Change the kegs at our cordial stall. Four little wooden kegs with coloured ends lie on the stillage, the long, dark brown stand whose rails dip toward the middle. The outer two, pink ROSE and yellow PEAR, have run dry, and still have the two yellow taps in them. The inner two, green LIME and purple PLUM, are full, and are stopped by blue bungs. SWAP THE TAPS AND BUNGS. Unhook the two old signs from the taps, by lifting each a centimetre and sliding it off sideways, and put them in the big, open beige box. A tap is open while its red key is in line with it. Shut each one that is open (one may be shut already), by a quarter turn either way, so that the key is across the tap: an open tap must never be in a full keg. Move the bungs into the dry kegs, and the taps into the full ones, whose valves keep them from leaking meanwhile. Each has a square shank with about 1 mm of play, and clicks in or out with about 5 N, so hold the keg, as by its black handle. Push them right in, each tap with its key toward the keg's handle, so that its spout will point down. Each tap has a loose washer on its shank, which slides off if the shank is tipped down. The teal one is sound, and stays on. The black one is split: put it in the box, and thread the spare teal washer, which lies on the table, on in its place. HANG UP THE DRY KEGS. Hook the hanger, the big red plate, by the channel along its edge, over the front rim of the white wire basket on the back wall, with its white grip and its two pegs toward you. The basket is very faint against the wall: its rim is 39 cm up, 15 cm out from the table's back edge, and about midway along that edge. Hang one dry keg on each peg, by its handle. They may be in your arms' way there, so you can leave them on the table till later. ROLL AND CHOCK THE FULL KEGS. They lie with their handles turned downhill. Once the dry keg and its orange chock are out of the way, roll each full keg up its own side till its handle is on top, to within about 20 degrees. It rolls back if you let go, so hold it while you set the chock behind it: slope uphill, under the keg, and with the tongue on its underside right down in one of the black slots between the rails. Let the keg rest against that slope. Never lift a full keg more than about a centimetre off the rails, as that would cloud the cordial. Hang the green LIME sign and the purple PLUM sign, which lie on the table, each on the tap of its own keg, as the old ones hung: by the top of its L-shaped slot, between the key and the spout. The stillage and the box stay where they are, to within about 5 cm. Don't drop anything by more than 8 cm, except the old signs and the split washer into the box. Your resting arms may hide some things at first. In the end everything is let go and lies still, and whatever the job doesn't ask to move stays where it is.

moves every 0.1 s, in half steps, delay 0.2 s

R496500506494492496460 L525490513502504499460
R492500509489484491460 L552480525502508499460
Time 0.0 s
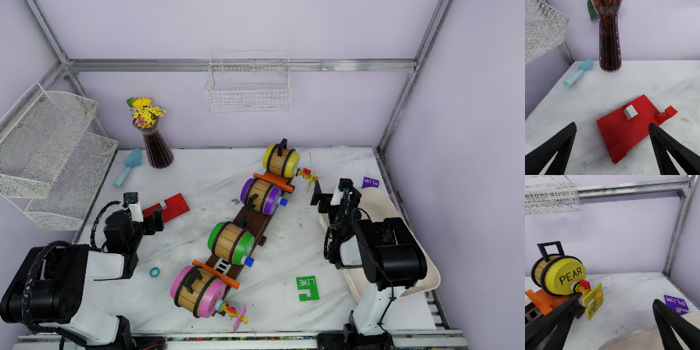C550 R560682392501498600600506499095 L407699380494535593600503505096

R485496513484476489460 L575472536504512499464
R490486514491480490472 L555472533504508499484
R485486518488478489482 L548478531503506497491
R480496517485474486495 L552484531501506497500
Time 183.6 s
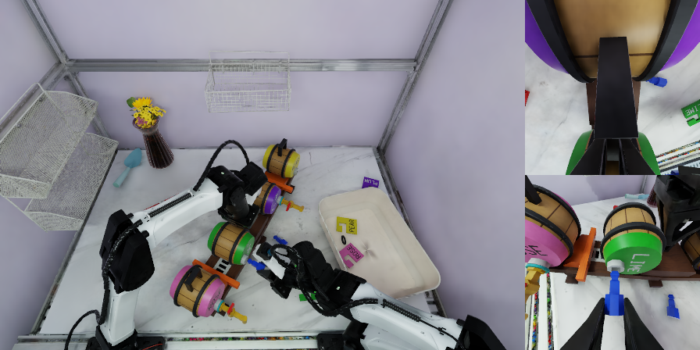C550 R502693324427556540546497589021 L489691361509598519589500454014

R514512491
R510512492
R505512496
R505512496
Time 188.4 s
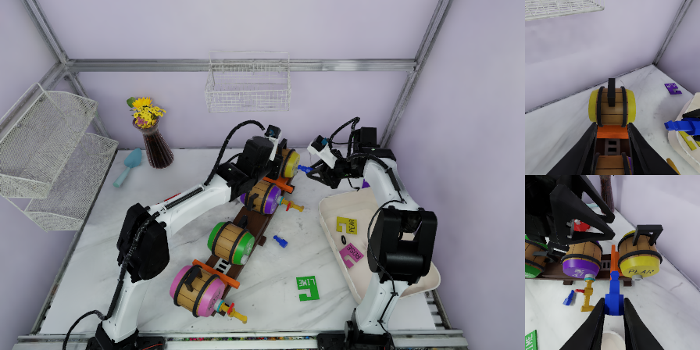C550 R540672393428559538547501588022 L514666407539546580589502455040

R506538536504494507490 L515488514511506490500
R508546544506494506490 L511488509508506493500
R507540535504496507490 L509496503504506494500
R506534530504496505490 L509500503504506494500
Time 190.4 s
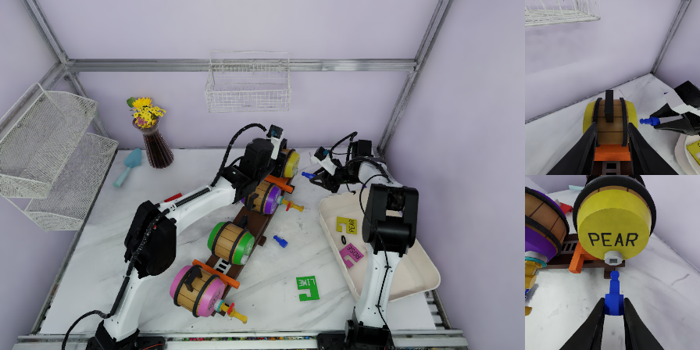C550 R547696407428559537546500589022 L517666412543537582588501453040

R492498501500496506490
R494498502
R496498499
hold
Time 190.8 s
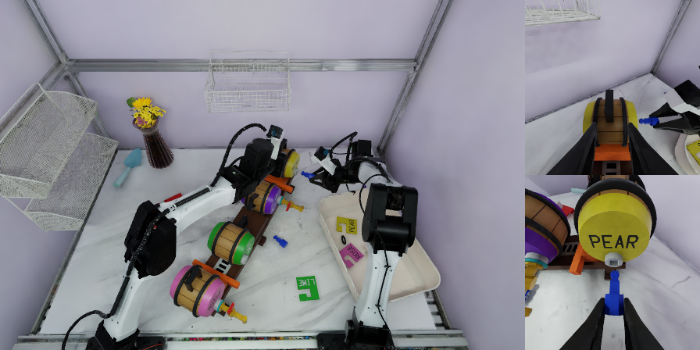C550 R546696407427557537545501589022 L517667412543537582588501453040

hold
hold
hold
hold
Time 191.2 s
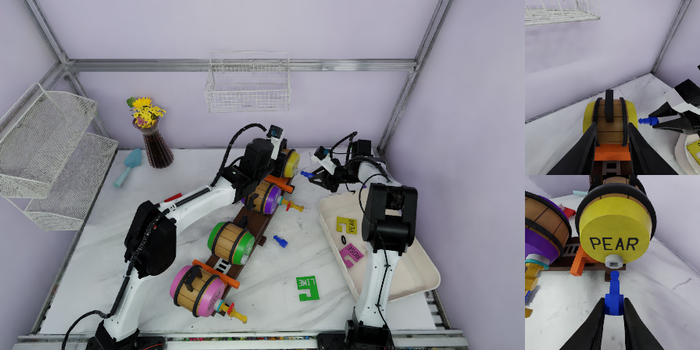C550 R546696407426556536545501589022 L517667412543537582588501453040

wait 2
R492500502 L505502515504498499500
R487502504501502497490 L508506525
R483502506 L511508532505498496500
R487502506 L509500527
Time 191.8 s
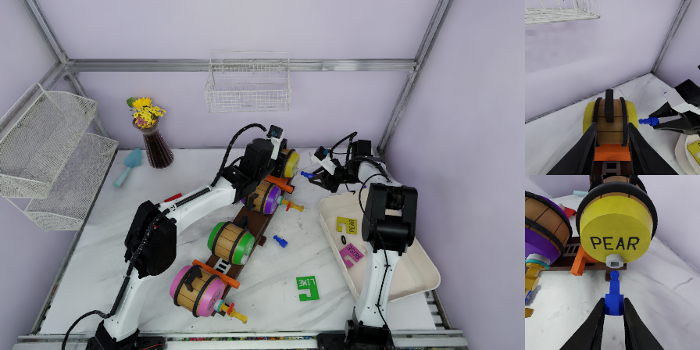C550 R546696407426556536545502589022 L517667412543537582588501453040

R490504503 L507488523504500494500
R494506502499504496490 L511478520506500494500
R498506501499504496490 L511476520508502493500
R498506501499504496490 L510486518507500496500
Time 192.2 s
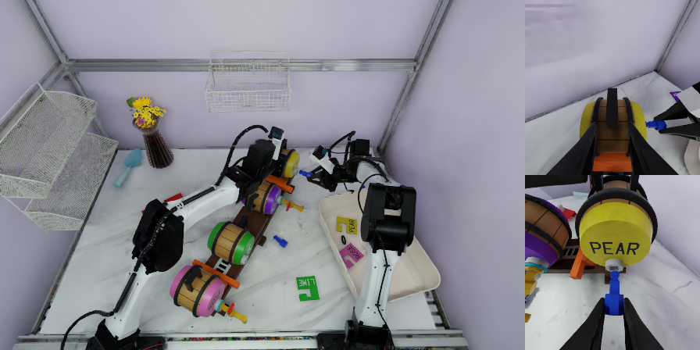C550 R544695408425555537545501589022 L518671416542537583589501455040

R497506499499504496490 L509494520505500496500
R497506499 L511492522505500496500
L508488516505500496500
R501494502 L505486509
